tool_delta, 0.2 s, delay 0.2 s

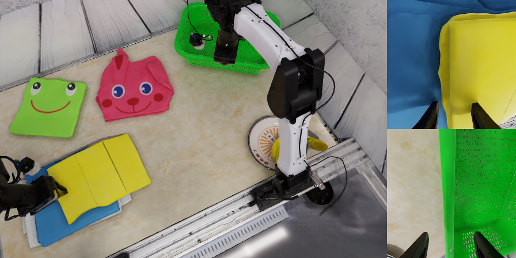R 104 672 543, 6 97 25, 18 -25 95, 55. L -402 744 93, 23 96 13, 82 -26 50, 39. Camera 809, 0 93 38, 100 0 0

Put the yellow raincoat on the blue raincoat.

R500500500500500500501 L503497507500499502461
